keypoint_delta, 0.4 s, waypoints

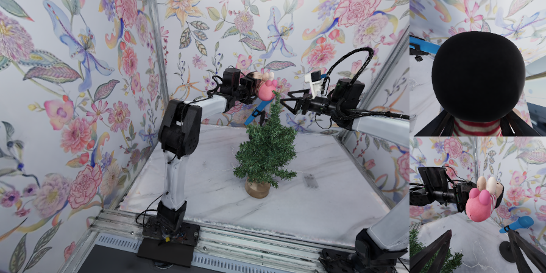R 332 279 641, -77 3 64, 64 4 77, 94. L 238 273 737, 82 2 58, 2 -100 2, 63. Camera 653, 0 59 80, 100 0 0

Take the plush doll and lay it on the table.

R436488559501501501502497500 L500501500499541499501461501
